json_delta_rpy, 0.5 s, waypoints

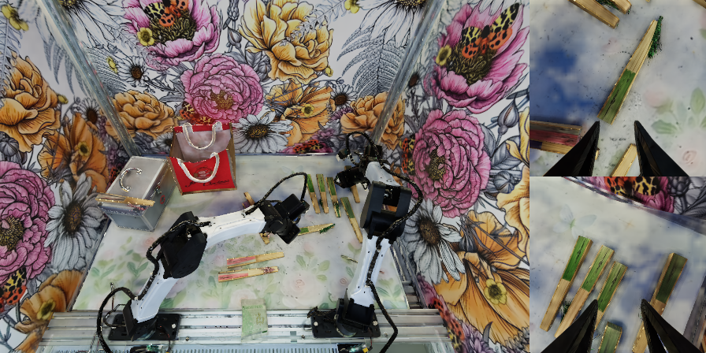R 530 -395 75, 50 29 -81, 45 -89 -4, 57. L 293 -156 61, 27 -35 -90, -77 -64 1, 45. Camera -134 -59 878, 65 -1 -76, -1 -100 0

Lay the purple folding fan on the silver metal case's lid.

{"right": {"position": {"x": -72.9, "y": 69.7, "z": 21.5}, "rotation": {"roll": -0.3, "pitch": -1.8, "yaw": 26.8}, "grip": 0.62}, "left": {"position": {"x": -8.0, "y": 31.7, "z": 27.7}, "rotation": {"roll": -2.8, "pitch": -3.8, "yaw": 29.1}}}
